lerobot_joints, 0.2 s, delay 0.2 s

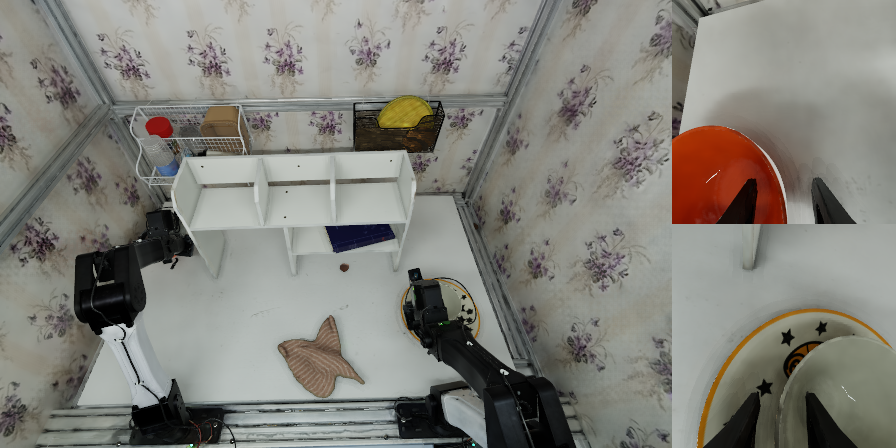R joints 8 63 18 -5 14 -7, 273 -302 49, 67 -14 -73, 8 -96 26, 32. L joints 12 120 75 -3 -2 19, 515 427 44, 66 19 -73, 1 -97 -24, 37. Camera -144 -63 876, 66 -1 -75, -2 -100 -1
{"right_j1.pos": 7.8, "right_j2.pos": 62.7, "right_j3.pos": 18.5, "right_j4.pos": -5.2, "right_j5.pos": 13.9, "right_j6.pos": -7.3, "right_grip.pos": 36, "left_j1.pos": 12.5, "left_j2.pos": 119.8, "left_j3.pos": 74.8, "left_j4.pos": -2.7, "left_j5.pos": -2.1, "left_j6.pos": 18.6, "left_grip.pos": 41}

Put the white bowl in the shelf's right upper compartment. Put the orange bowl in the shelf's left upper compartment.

{"right_j1.pos": 7.8, "right_j2.pos": 62.6, "right_j3.pos": 18.5, "right_j4.pos": -5.2, "right_j5.pos": 13.9, "right_j6.pos": -7.3, "right_grip.pos": 3, "left_j1.pos": 12.6, "left_j2.pos": 119.7, "left_j3.pos": 74.1, "left_j4.pos": -2.2, "left_j5.pos": -2.3, "left_j6.pos": 19.3, "left_grip.pos": 7}
